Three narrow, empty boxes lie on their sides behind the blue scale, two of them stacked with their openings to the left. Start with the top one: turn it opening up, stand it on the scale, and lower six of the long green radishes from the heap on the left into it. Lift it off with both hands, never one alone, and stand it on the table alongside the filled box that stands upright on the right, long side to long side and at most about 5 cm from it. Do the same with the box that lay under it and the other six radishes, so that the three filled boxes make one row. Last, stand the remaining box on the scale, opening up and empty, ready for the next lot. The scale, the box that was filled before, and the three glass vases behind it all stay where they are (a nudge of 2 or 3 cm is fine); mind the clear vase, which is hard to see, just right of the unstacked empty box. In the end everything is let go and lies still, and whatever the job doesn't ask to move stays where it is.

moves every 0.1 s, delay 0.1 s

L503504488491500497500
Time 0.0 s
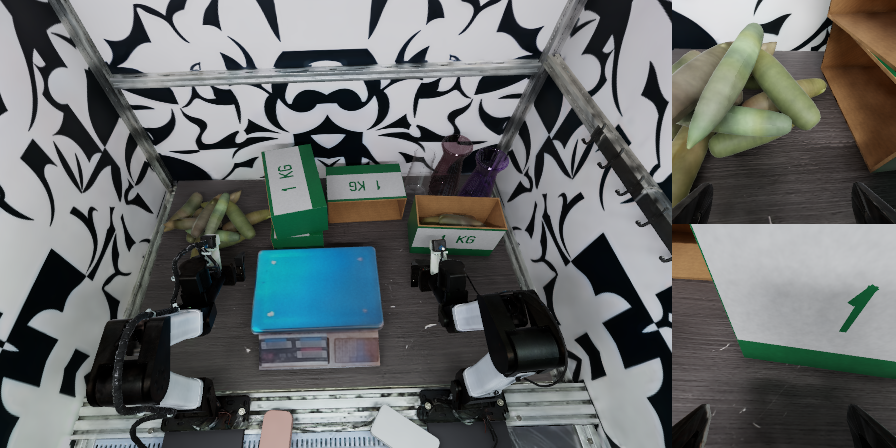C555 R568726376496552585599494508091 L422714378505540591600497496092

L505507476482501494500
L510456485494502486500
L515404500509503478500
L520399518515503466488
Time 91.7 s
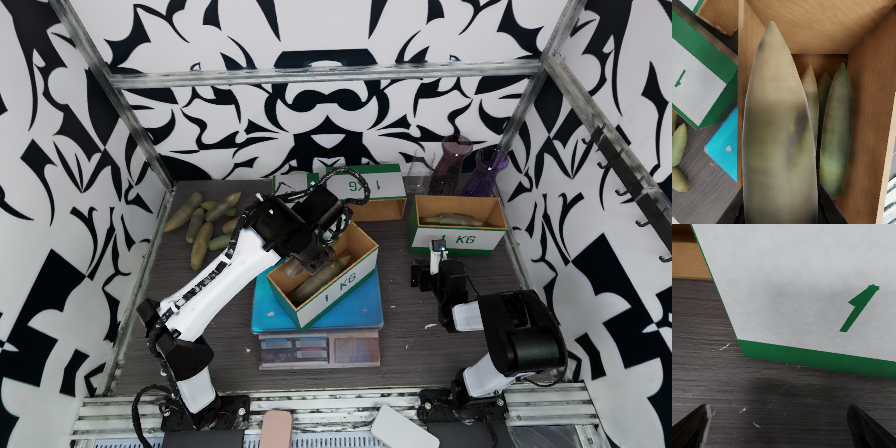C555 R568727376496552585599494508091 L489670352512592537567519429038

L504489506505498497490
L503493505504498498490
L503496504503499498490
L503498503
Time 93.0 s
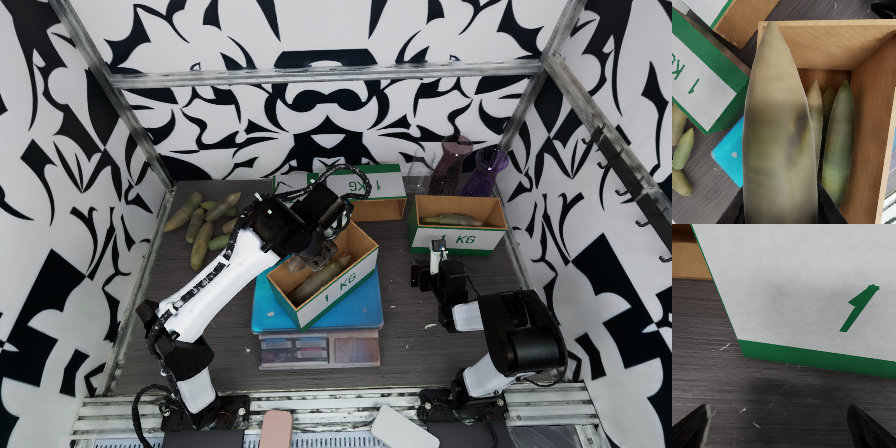C555 R568727376496552585599494508091 L491668354513590542570521432038

L502545506498501502490
L501541504
L502532503501501499490
L502523502502501497490
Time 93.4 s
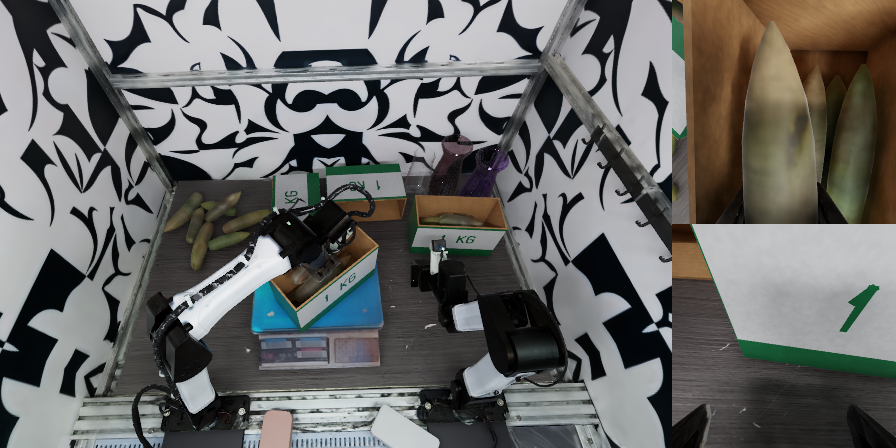C555 R568727376496552585599494508091 L491685354508593537568522430038

L500521501502501497490
L497519499501501499490
L497516497500501500490
L498509498
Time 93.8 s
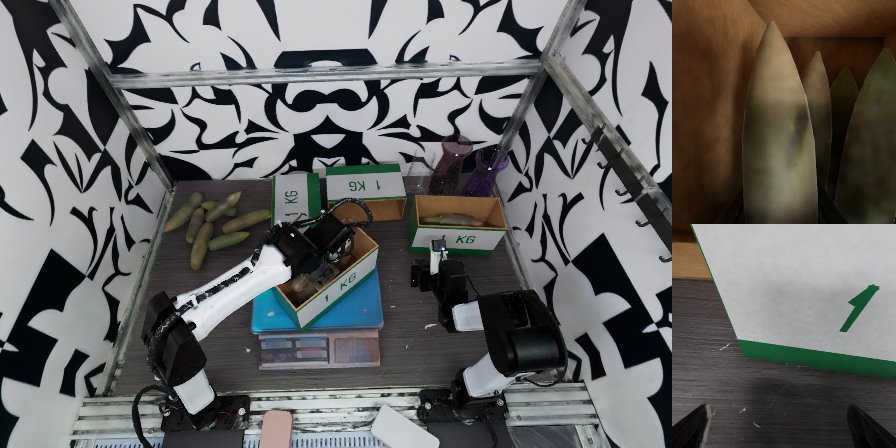C555 R568727376496552585599494508091 L490693354508592538568522430038

L497508498
L496508497498500502490
L496508497497500502490
L495508497497500502490
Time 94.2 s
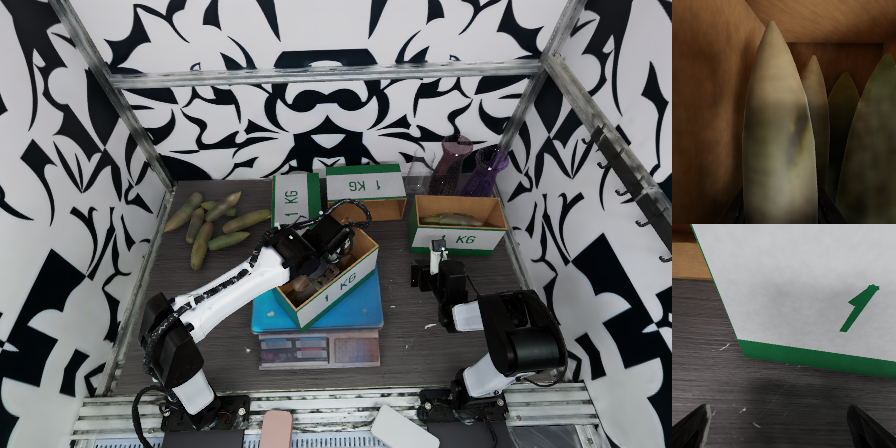C555 R568727376496552585599494508091 L491693355510591539569522431038

L495507496497500502490
L496507496497501502490
L497506496497501502490
L497506496497501502490
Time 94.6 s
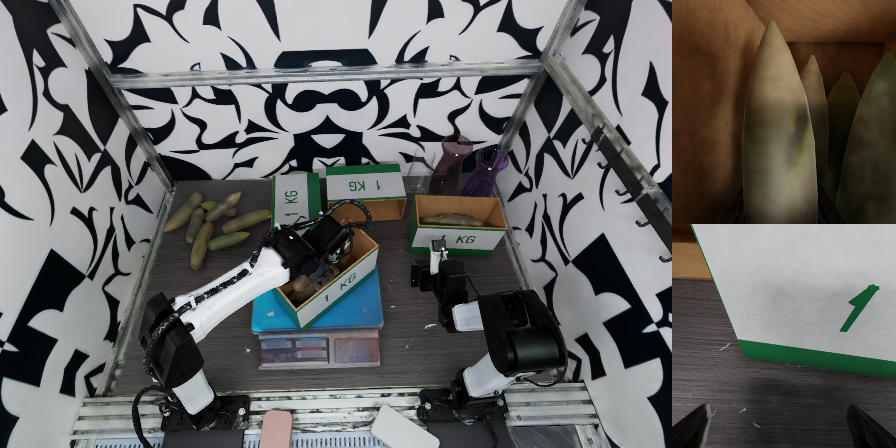C555 R568727376496552585599494508091 L491694355510592539569522431038

L497506496497501502490
L497506495498501502490
L497505495498501502490
L497505496498501502490
L497505497497500502490
L497505496497500502490
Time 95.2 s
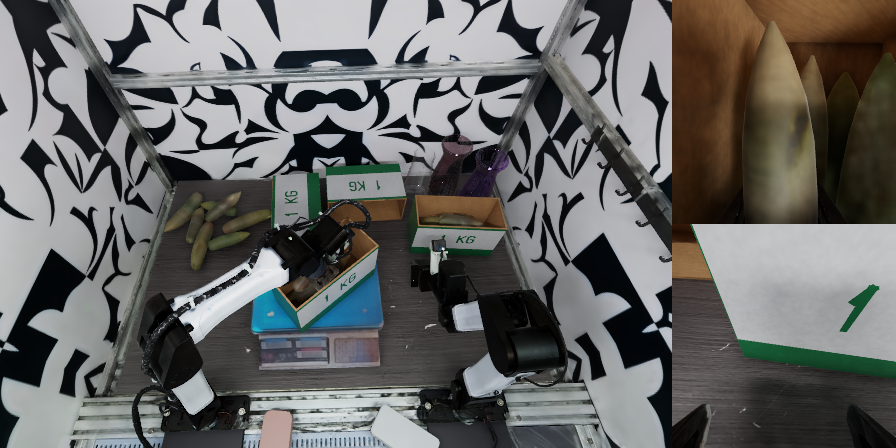C555 R568727376496552585599494508091 L491694355510591539569522431038

L498505496497501502514
L497505496497501502511
L498505496497501502510
L499503497
L499503498
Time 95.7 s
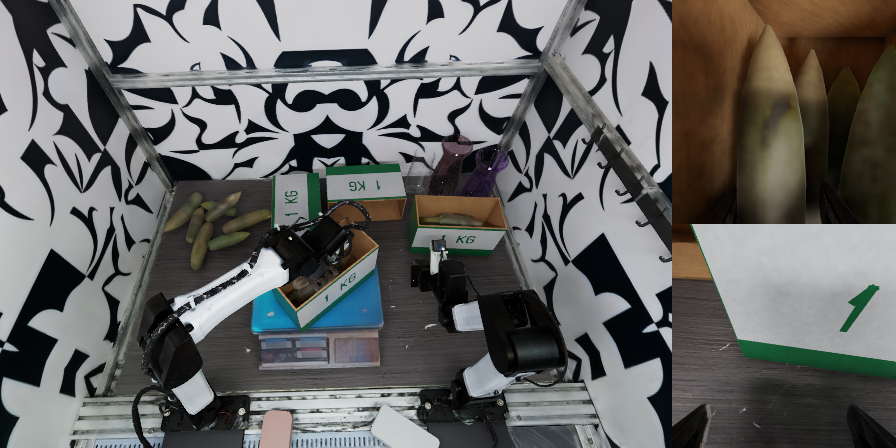C555 R568727376496552585599494508091 L490694354510592539568522430048

L499503498
L499503498
L499503498
L490494490496500505500
L481485482493500508500
L480463482495500505500
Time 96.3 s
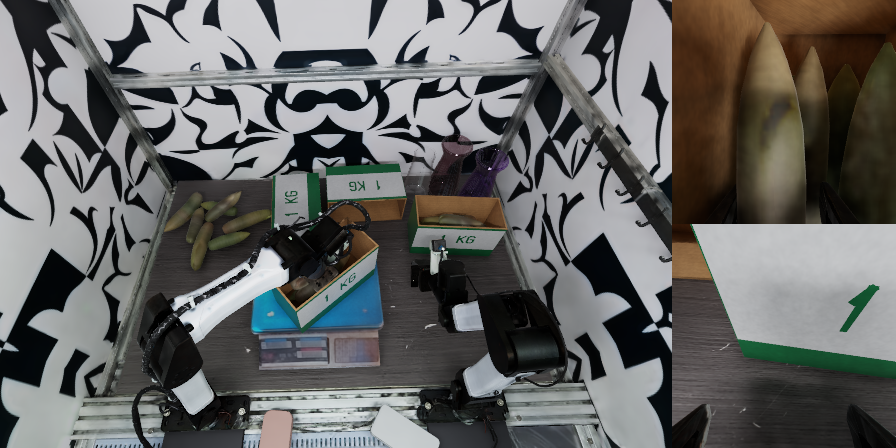C555 R568727376496552585599494508091 L489694353507593537568522430048

L485442486499500500500
L501416500509503490500
L513402510516507483500
L493425529516505486500
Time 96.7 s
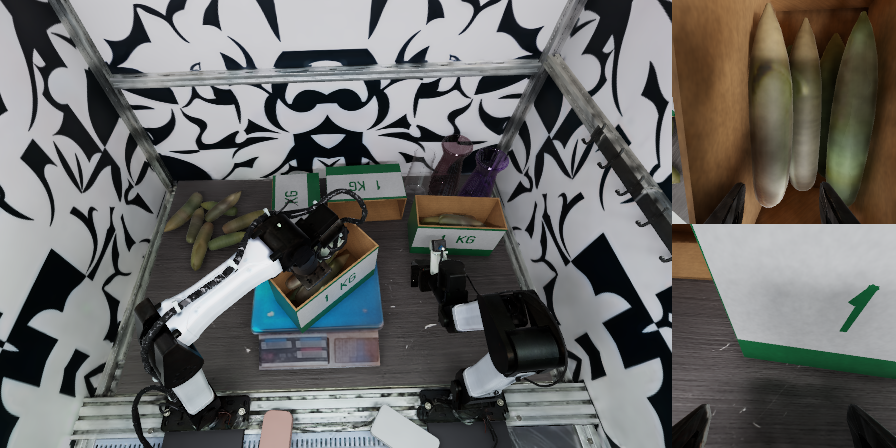C555 R568727376496552585599494508091 L486679349507594533566520427048

L470453544513502492500
L448484557509499499508
L442493562509499501508
L446498563510502501508
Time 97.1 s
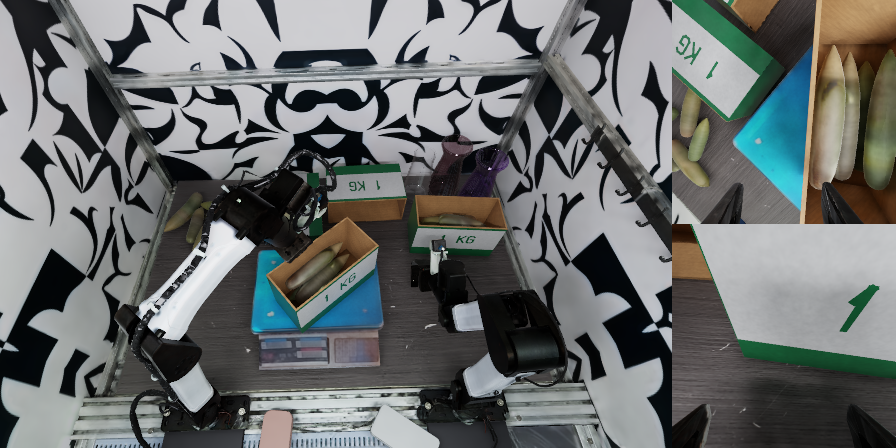C555 R568727376496552585599494508091 L473668361511592538568522430053

L450502565511503502500
L452505569512504502500
L451507571512505502500
L450508571513506502500
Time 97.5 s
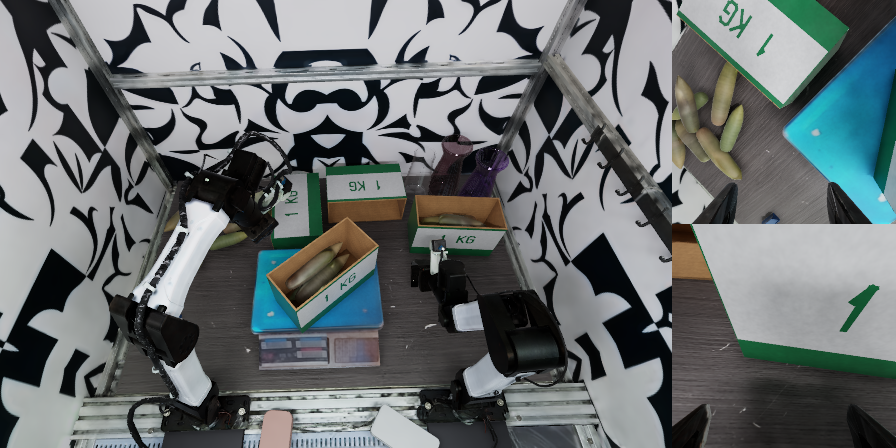C555 R568727376496552585599494508091 L452674376505593537568524431059

L449508571514507503500
L450506571515508503500
L450504572515508503500
L450506571515508503505
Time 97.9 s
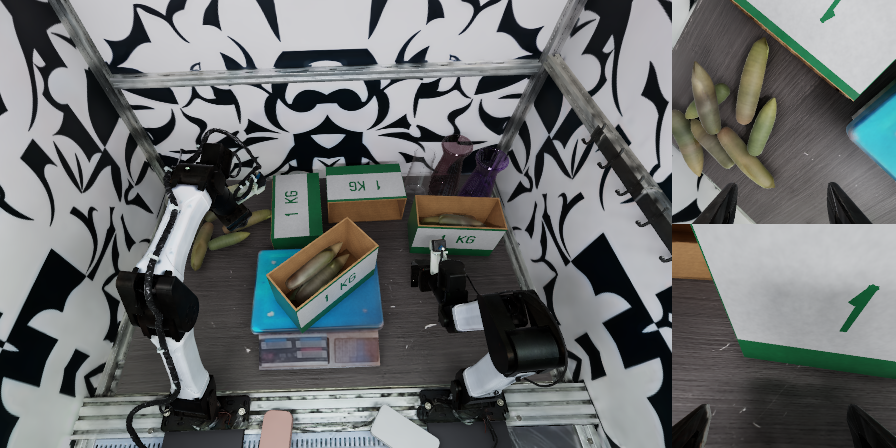C555 R568727376496552585599494508091 L433686392502594533565524428059

L448509569514507504505
L453507562514506504500
L457503559514504503500
L470492550515503503500
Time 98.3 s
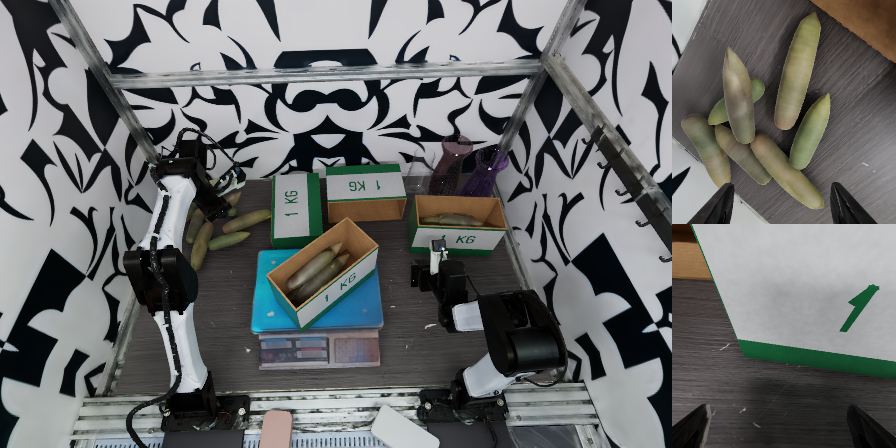C555 R568727376496552585599494508091 L415698407501594533562525426063

L479485542515502502500
L491480528513502502500
L496477522512502501500
L499477517511501501500
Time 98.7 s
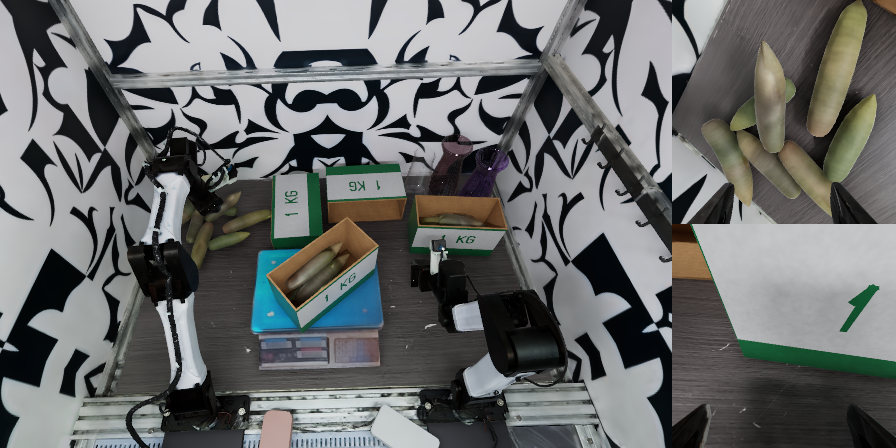C555 R568727376496552585599494508091 L408701414501593536561529426063

L499479517511500501500
L498480516510500501500
L498480516510500500500
L498481515510500500500
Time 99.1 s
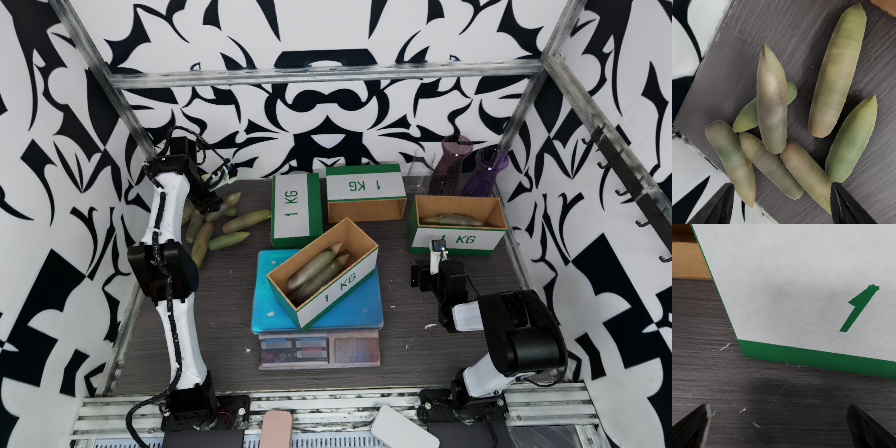C555 R568727376496552585599494508091 L408700415501593538560530425063

L498485513509499500500
L498491508506499501500
L498493504503499500500
L499495500
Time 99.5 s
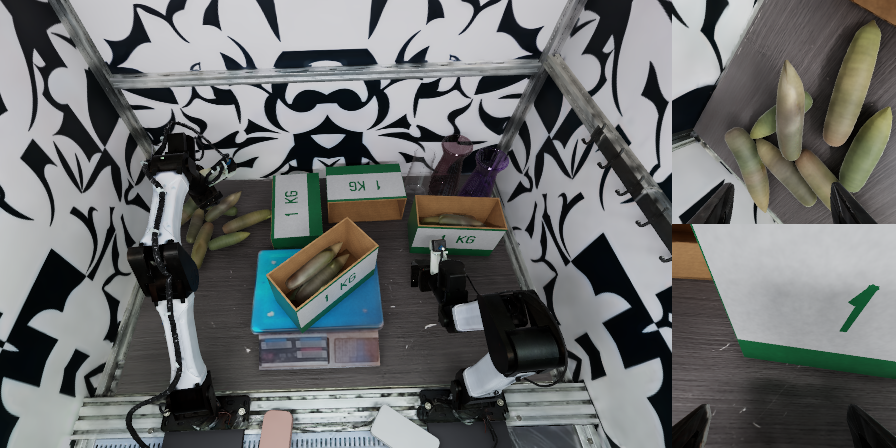C555 R568727376496552585599494508091 L408697419501590544559535428063

L499495498
L499495498
L500495498
L500496498
L500496499
L500496498
L500496499
L500497498
L500497499
L500497499
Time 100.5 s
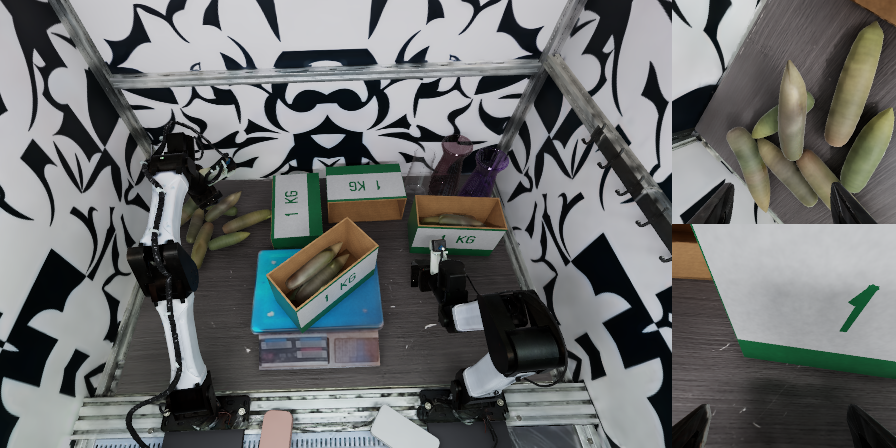C555 R568727376496552585599494508091 L408697419501589545560536428063

L500497499
hold
hold
hold
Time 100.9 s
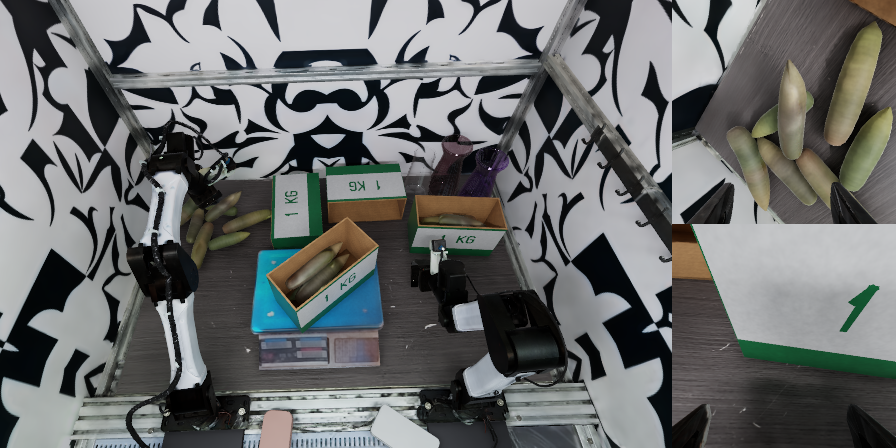C555 R568727376496552585599494508091 L408696419501589545560535428063

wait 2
L499507509503499500500
L498515518506498500500
L499538520503498500500
L500560519499498499500
L500567520497498500500
L501569522497499500500
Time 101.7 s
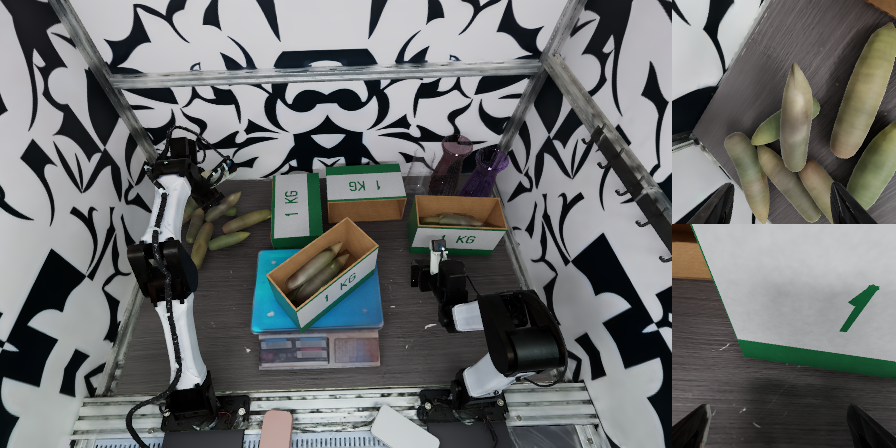C555 R568727376496552585599494508091 L407702422500588547561537430063

L501570522496500500500
L502568518495500500500
L502558514496500500500
L503546513
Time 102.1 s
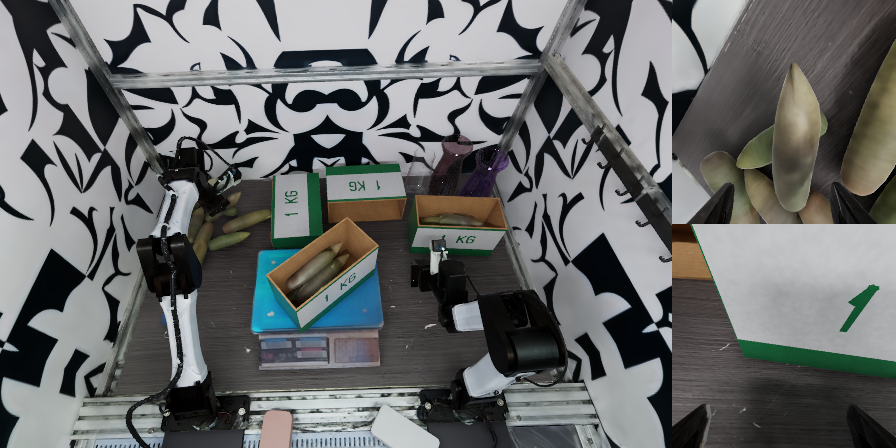C555 R568727376496552585599494508091 L407717426500590544562535430063

L502532511
L502526509
L502525506
L503526505
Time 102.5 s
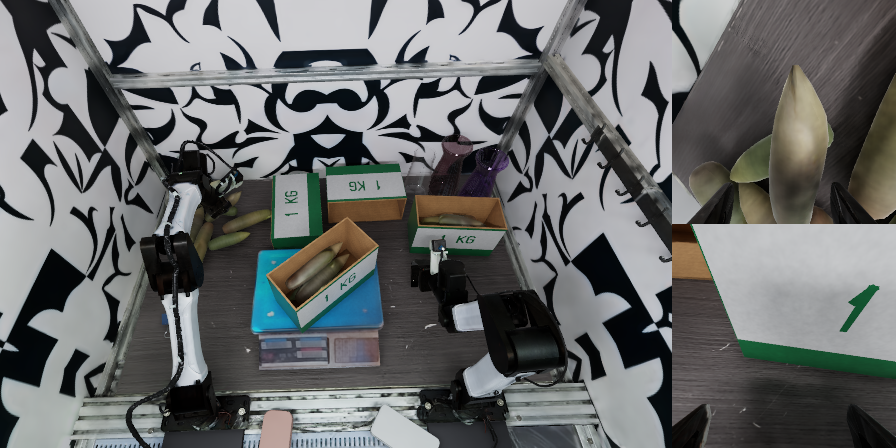C555 R568727376496552585599494508091 L407720428500589545563535430063

L503527504497501501500
L503527503497500501500
L501525502496500501500
L502516500
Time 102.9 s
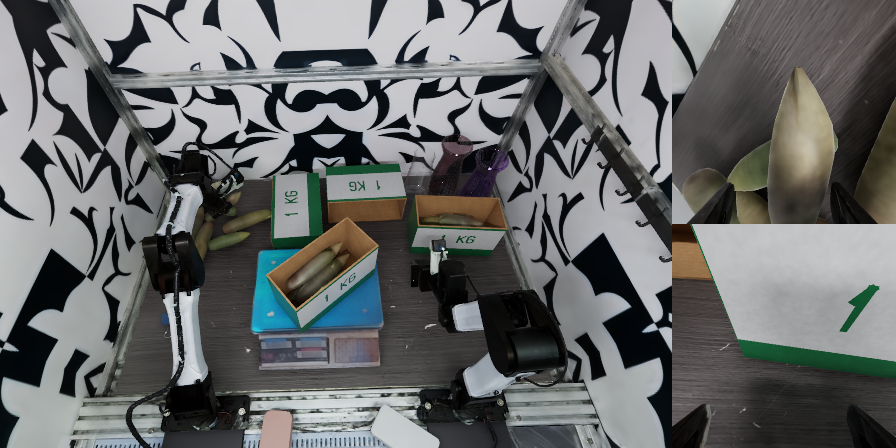C555 R568727376496552585599494508091 L407724429500590544563534430063

L502506500
L501498499
L501496500
L500496500
